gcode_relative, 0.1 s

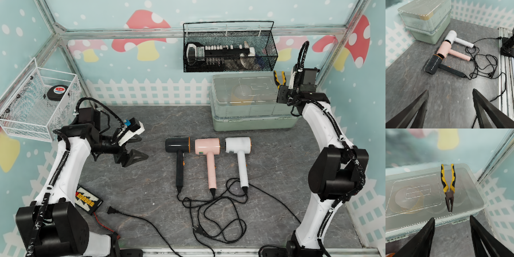R 564 -355 260, 79 -14 -60, -17 -99 1, 56. L 309 212 245, 29 -74 -61, -92 -38 1, 76. Camera -121 32 893, 62 0 -78, 0 -100 0

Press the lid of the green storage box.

T1 G91 G1 X0.0 Y-0.1 Z0.4 A0.0 B0.0 C0.0 S57.3
T2 G91 G1 X0.0 Y0.0 Z0.0 A0.0 B0.0 C0.0 S75.9
